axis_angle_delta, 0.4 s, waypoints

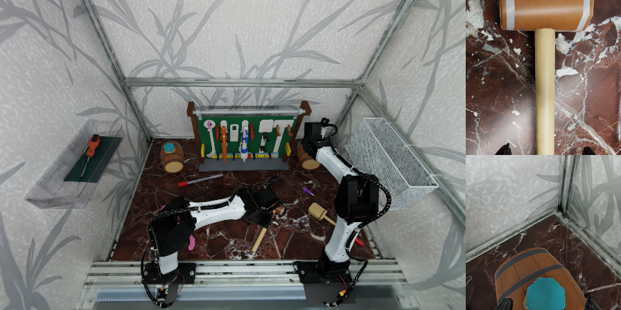R 541 -361 208, 69 -52 -50, -60 -80 0, 49. L 185 -76 84, 11 -38 -92, -53 -80 27, 46. Camera -116 67 883, 64 -1 -77, -1 -100 1

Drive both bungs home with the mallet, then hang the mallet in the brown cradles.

right position: 0.0 0.0 0.0; rotation: -0.04 -0.99 -0.16 0.1; gripper: 5.0
left position: 0.4 -1.6 -3.9; rotation: 0.84 0.51 -0.18 1.2; gripper: 4.5
